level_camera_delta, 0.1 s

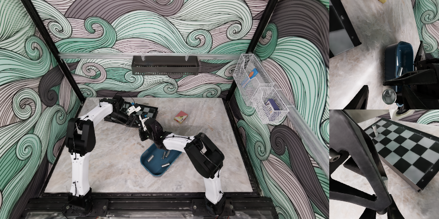R -134 790 518, -58 53 61, 80 22 57, 16. L -149 782 537, 79 60 -13, 49 -74 -45, 49. Camera 909, 0 76 65, 100 -1 0

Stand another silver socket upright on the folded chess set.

R501501501500500500484 L497492504503499498501
